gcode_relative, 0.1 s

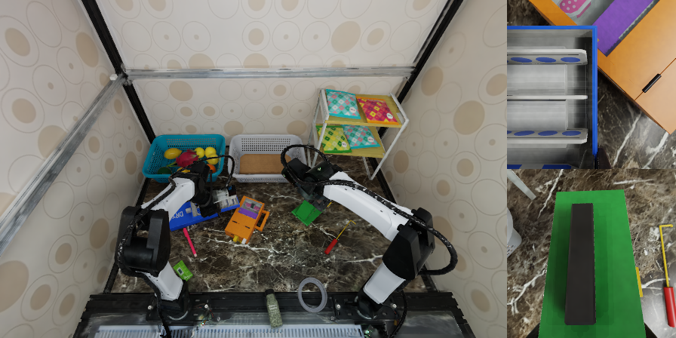R 317 -168 192, 42 -36 -83, -73 -68 -7, 58. L 320 201 87, 11 -34 -93, -95 -33 1, 3. Camera -122 65 875, 64 0 -77, 0 -100 0

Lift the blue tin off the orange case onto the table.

T1 G91 G1 X2.6 Y-2.1 Z-0.7 A-1.7 B-1.1 C0.3 S16.5
T2 G91 G1 X0.0 Y0.0 Z0.0 A0.0 B0.0 C0.0 S0.0
